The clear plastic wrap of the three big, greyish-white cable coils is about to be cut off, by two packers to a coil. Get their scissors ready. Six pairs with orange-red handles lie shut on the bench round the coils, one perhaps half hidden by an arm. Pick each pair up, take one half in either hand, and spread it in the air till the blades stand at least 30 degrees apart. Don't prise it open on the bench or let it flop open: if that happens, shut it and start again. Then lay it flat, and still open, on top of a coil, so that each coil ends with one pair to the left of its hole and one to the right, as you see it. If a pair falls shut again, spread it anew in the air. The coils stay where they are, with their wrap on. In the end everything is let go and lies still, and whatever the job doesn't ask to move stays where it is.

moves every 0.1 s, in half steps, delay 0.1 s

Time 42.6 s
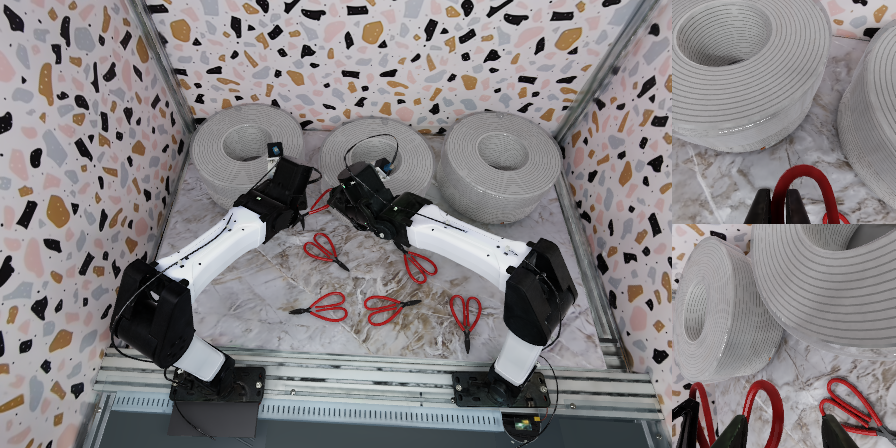C558 R505684380464564568573565477042 L469687390488562578599501514009

R514564473534434453500 L417504541500494500491
R473578494538426451500 L386500559500492498491
R448578508542422452500 L373500570500492498491
R426572528544422454500 L366498581500492498491
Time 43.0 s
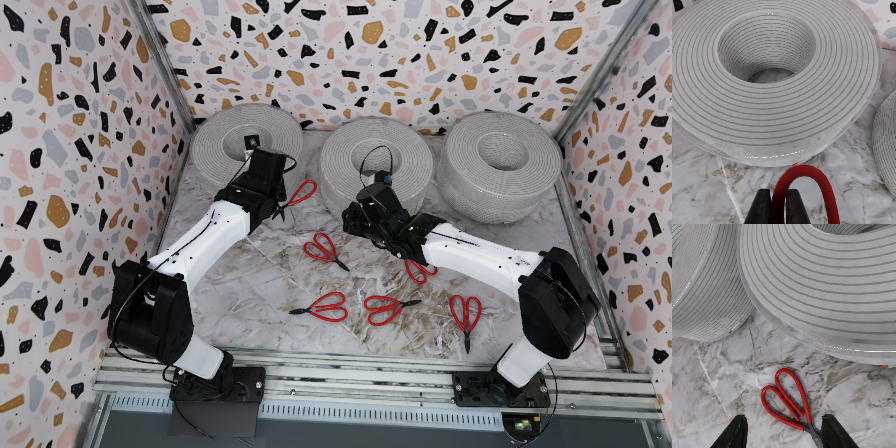C558 R510695375460566564589545508042 L452687395481562576597503522009

R420582533544422452500 L371490593502494496491
R424588530540426453500 L376476604506494496491
R429578534541428457500 L379472610508496495491
R438560533534442471500 L385474618508494497491
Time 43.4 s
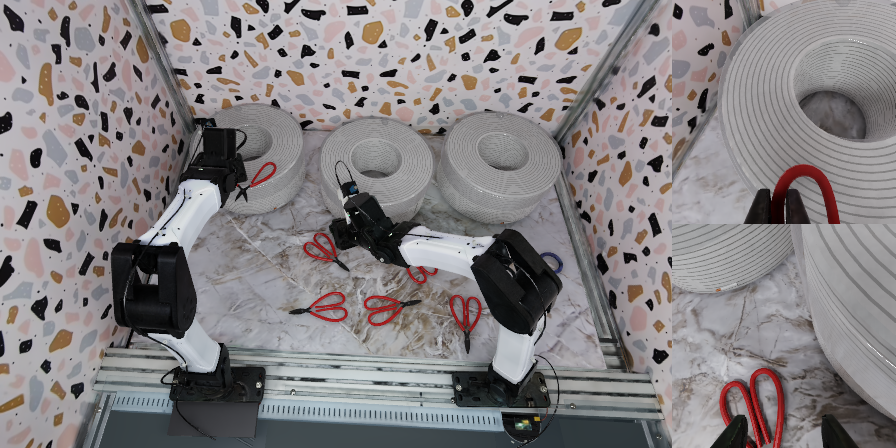C558 R502712379456567559587517546042 L428687408472564572594504532009

R450550528529456484500 L389480621506494498491
R463538517520472494500 L401490618504494496491
R473530512512482501500 L409500612500494496491
R479516508506490504500 L424516596498494496491
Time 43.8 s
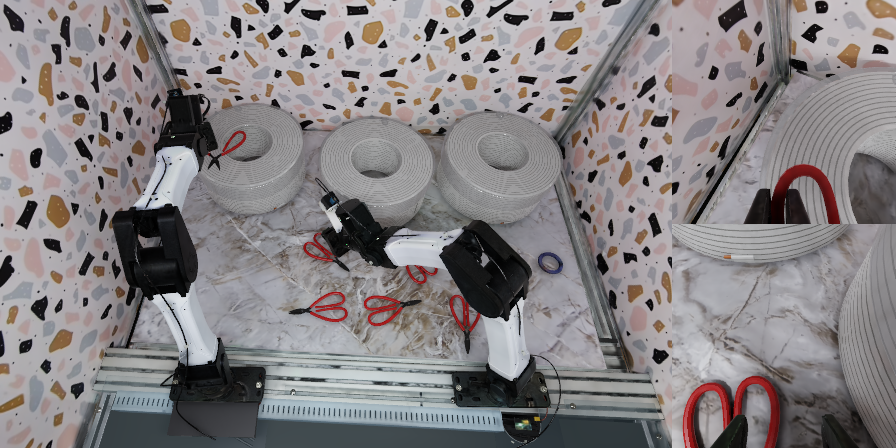C558 R497722382452566558577500563042 L408683428466560572592503540009

R484510503502492504500 L437528585496494496491
R488508501500494504500 L457546562496496494491
R490510499498496504500 L470556547496498494491
R490510499 L482562522496500494491
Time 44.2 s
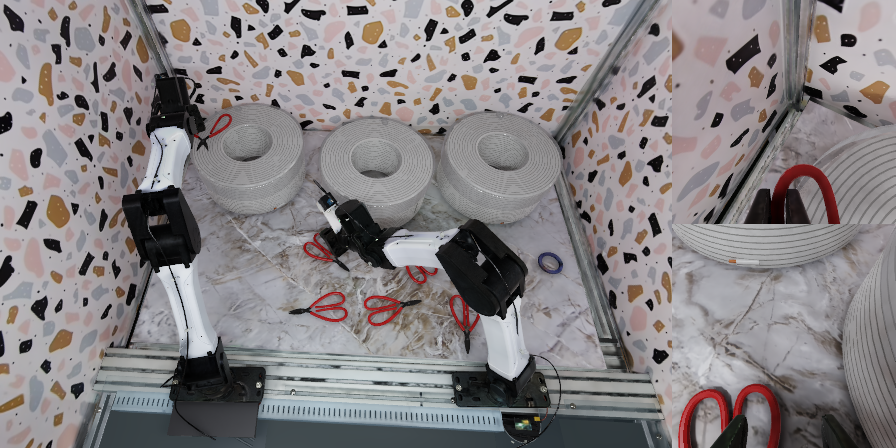C558 R496722383451565558576499565042 L399687443463560571590503544009

R492512499 L489558513
R494512498 L493542509
R494508500 L493536509
L493522511
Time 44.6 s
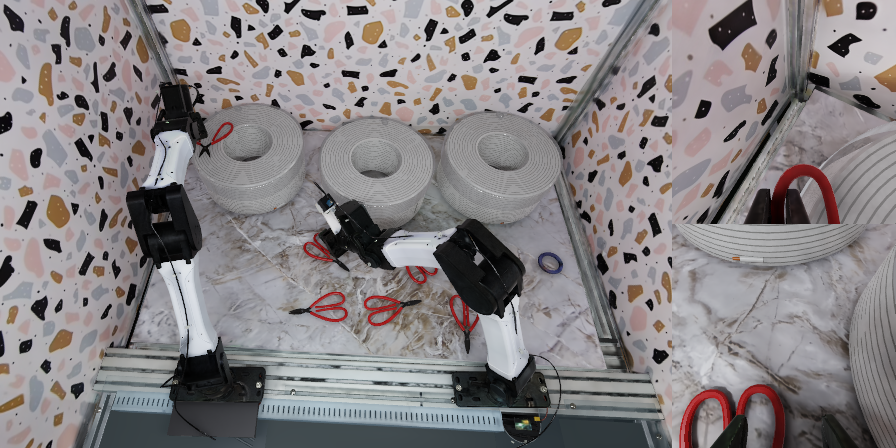C558 R495723383450565557575500566042 L398695443463563568590505544009

R498498502 L493514511506500498491
R498494504 L493510511
R500496504 L493512509
R500496504 L493514507
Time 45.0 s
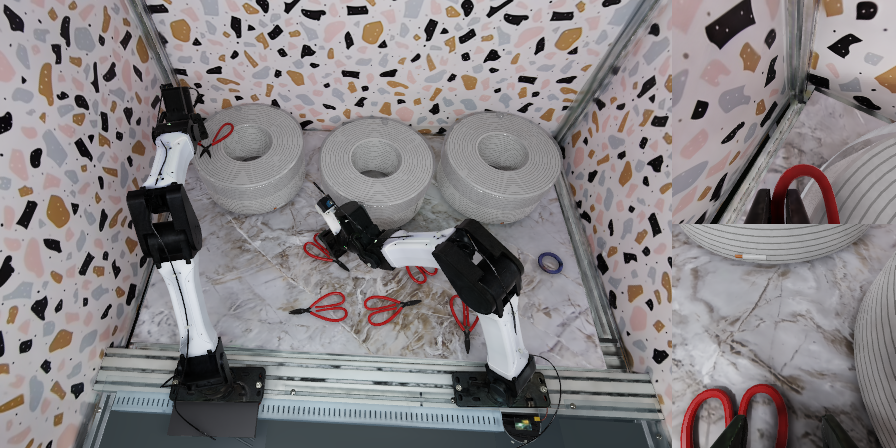C558 R495724383449565557574500567042 L398695444463562569590504544009

R500496504 L492514505
R500496502 L492514505
L494516502
L498512502
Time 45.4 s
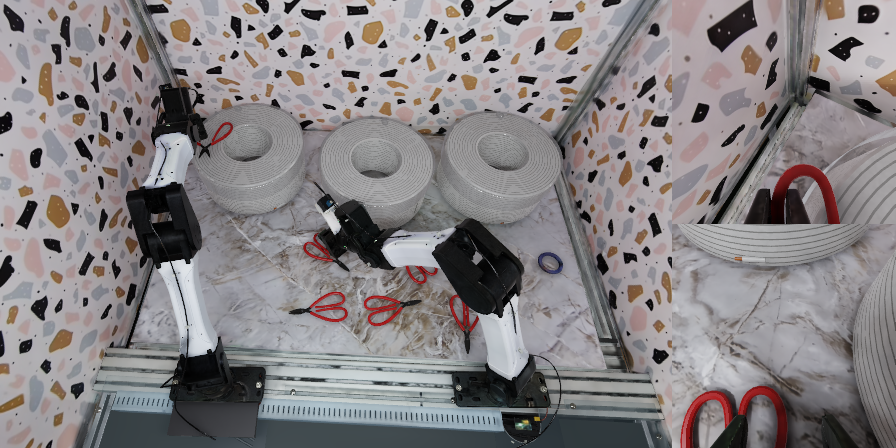C558 R495723383449564557575501567042 L397696444463561570590503544009

L502504502
L504498502
L502496502
L502496500
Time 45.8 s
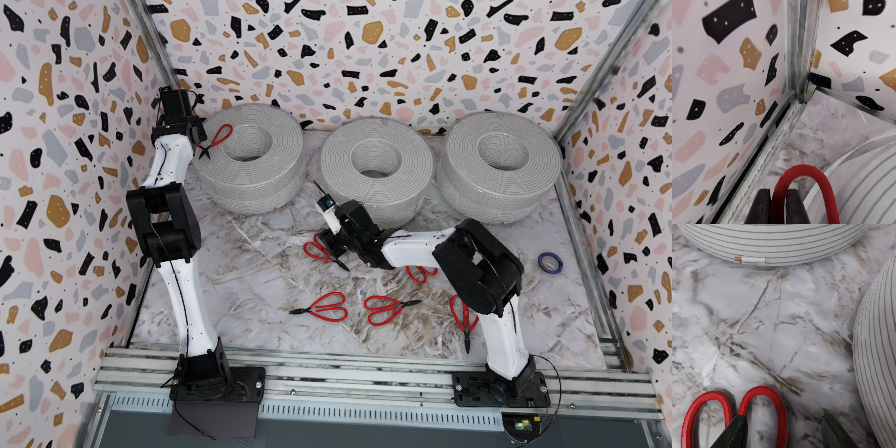C558 R495723383449564557575501567042 L397698445464562570590503544009

L502496500
L502496500
hold
hold
L502496500
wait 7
R498506500500500500480 L502496500500500500514
R498512500500500500480 L502494500500500500514
R496520500500500500489 L500494500500500500511
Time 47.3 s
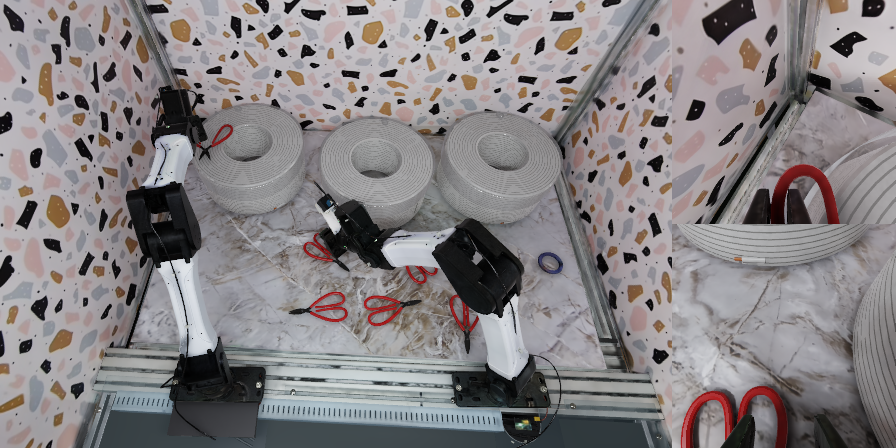C558 R495723383449564557575501567028 L397698445464562570590502544016

R494528500 L500492500
R494538500 L500484500
R494542498 L500474500
R496538498 L500460500
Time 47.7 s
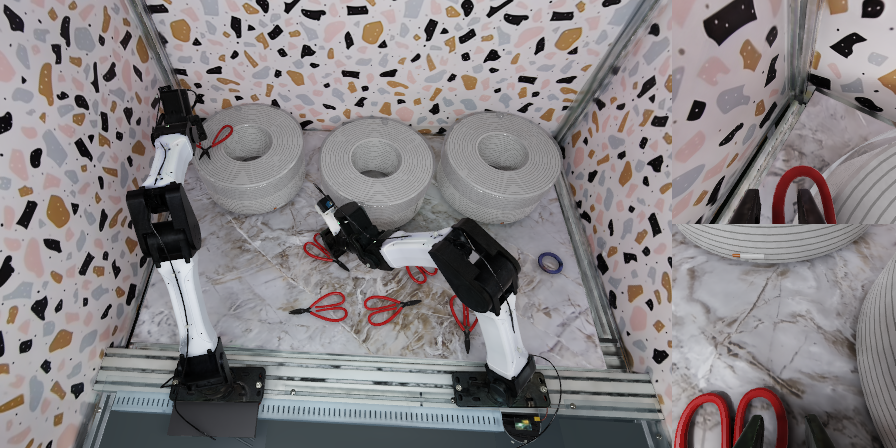C558 R495726383449564557575501567023 L397697445464562570590502544022

R496532498 L500452498
R496526498 L502458496
R498526496 L502472494
R500522494 L503494492492500499500
